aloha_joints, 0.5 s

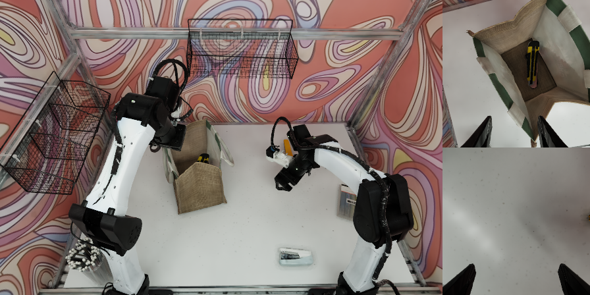R joints 16 108 84 -56 -8 -33, 376 -176 100, 15 19 -97, 76 -65 -1, 92. L joints -16 105 127 -89 -5 -3, 375 205 310, 41 -3 -91, -20 -98 -6, 49. Camera -117 60 888, 63 0 -77, 0 -100 0
[-0.285, 1.825, 2.221, -1.551, -0.086, -0.051, 0.53, 0.277, 1.878, 1.472, -0.969, -0.134, -0.571, 1.00]

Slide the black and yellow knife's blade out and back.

[-0.286, 1.815, 2.217, -1.539, -0.087, -0.050, 0.54, 0.277, 1.878, 1.472, -0.969, -0.134, -0.571, 1.00]
